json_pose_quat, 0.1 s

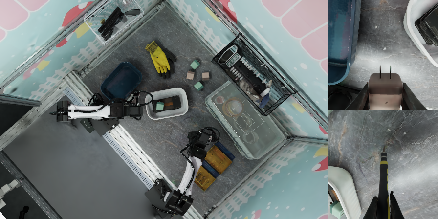R 336 -113 92, 20 27 -94, -48 -81 -33, 16. L 154 225 121, 20 7 -98, 35 -94 1, 41. Camera 247 42 1517, 3 4 -100, 78 -62 0
{"right": {"position": [0.336, -0.113, 0.092], "rotation": [0.158, -0.950, 0.264, -0.059], "gripper": 0.016}, "left": {"position": [0.154, 0.225, 0.121], "rotation": [0.016, -0.979, -0.176, -0.104], "gripper": 0.041}}

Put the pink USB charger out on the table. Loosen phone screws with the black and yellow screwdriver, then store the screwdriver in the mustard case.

{"right": {"position": [0.354, -0.101, 0.117], "rotation": [0.222, -0.913, 0.341, -0.026], "gripper": 0.013}, "left": {"position": [0.157, 0.222, 0.087], "rotation": [0.027, -0.970, -0.207, -0.122], "gripper": 0.037}}
